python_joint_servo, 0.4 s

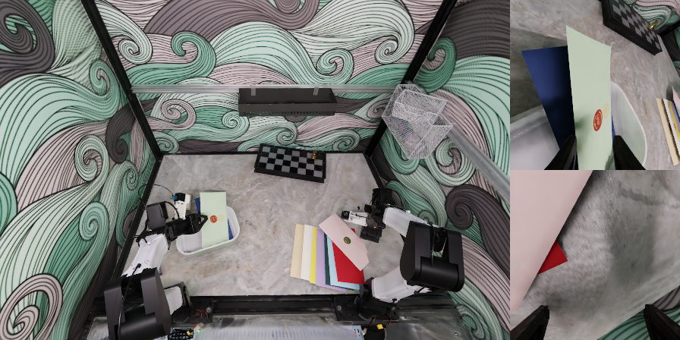R joints -15 87 42 -25 7 -86, 291 -404 34, 31 -21 -93, 88 -31 36, 90. L joints 17 67 29 -15 45 2, 285 265 112, 61 -56 -56, -23 -80 55, 36. Camera -151 66 890, 66 -1 -75, -1 -100 0
right.servo_j([-0.266, 1.521, 0.741, -0.439, 0.126, -1.495])
right.gripper.move(0.090)
left.servo_j([0.304, 1.165, 0.507, -0.264, 0.791, 0.026])
left.gripper.move(0.036)

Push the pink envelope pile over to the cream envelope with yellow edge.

right.servo_j([-0.276, 1.426, 0.655, -0.550, 0.120, -1.478])
right.gripper.move(0.091)
left.servo_j([0.146, 0.900, 0.591, -0.558, 0.299, -0.159])
